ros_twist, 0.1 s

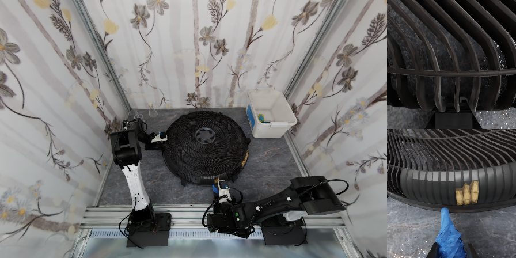R 104 -22 68, 77 21 -60, 17 -98 -12, 27. L 415 301 23, 2 -57 -82, -100 -4 0, 27. Camera -127 88 870, 62 0 -78, -3 -100 -2

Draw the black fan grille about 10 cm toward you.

right_twist: {linear: {x: 0.019, y: -0.138, z: -0.012}, angular: {x: -0.06, y: -0.02, z: 0.11}}
right_gripper: {position: 0.000}
left_twist: {linear: {x: 0.000, y: 0.000, z: 0.000}, angular: {x: 0.00, y: 0.00, z: 0.00}}
left_gripper: {position: 0.000}
